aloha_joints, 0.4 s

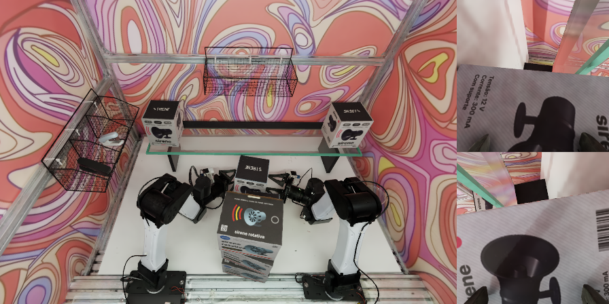R joints 10 116 31 80 -54 97, 363 -107 96, 45 89 -6, -19 3 -98, 73. L joints -29 115 35 72 17 -92, 390 44 93, 70 -70 -13, 15 -3 99, 69. Camera -155 54 881, 66 2 -75, 3 -100 0
[-0.503, 2.002, 0.613, 1.251, 0.303, -1.608, 0.74, 0.169, 2.028, 0.543, 1.396, -0.936, 1.685, 0.79]

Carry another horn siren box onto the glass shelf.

[-0.589, 1.833, 0.679, 1.049, 0.391, -1.609, 0.75, 0.181, 1.716, 0.512, 1.091, -0.937, 1.646, 0.78]
